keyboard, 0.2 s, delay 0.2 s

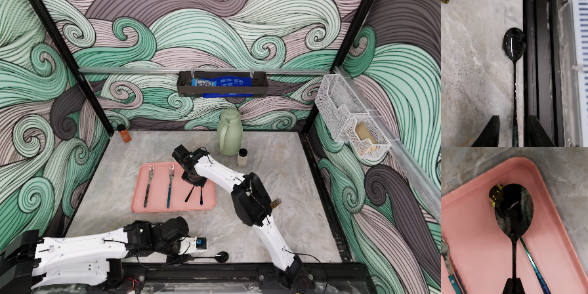R -102 807 479, -5 96 26, 92 15 -37, 4. L -96 804 183, 53 85 0, 0 -1 -100, 33. Camera 877, 1 76 65, 100 -1 0

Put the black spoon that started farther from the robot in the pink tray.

R> a20 f13 w5 q6 j1 x4
